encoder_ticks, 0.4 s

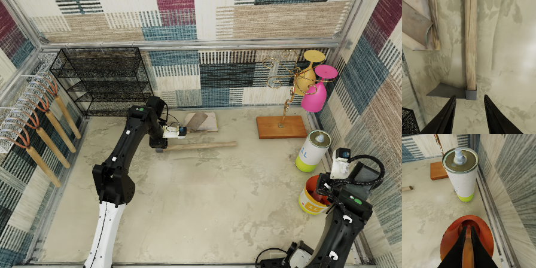R joints -45 50 43 -39 -19 -19, 224 -453 177, 67 -23 -70, -33 -94 -1, 10. L joints -21 151 155 -80 3 71, 512 97 84, 20 -14 -97, -98 4 -20, 47. Camera -88 -44 906, 60 -2 -80, -10 -99 -5
1533,2621,2535,1602,1829,1837,10,1806,3766,3814,1141,2085,2861,47

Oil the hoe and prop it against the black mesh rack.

1533,2621,2535,1602,1829,1837,0,1806,3787,3836,1127,2083,2862,47
